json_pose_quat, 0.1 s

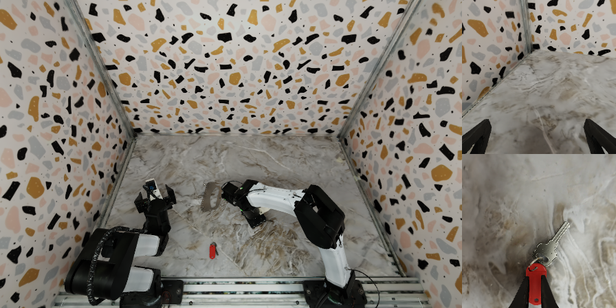R 256 -62 18, 12 -29 -95, -91 -42 1, 13. L 328 347 112, 90 39 -21, 39 -92 -6, 95. Camera -121 57 875, 64 -1 -76, 0 -100 2
{"right": {"position": [0.256, -0.062, 0.018], "rotation": [0.090, 0.833, -0.530, 0.132], "gripper": 0.013}, "left": {"position": [0.328, 0.347, 0.112], "rotation": [0.146, -0.766, -0.137, -0.611], "gripper": 0.095}}

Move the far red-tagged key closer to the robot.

{"right": {"gripper": 0.034}}
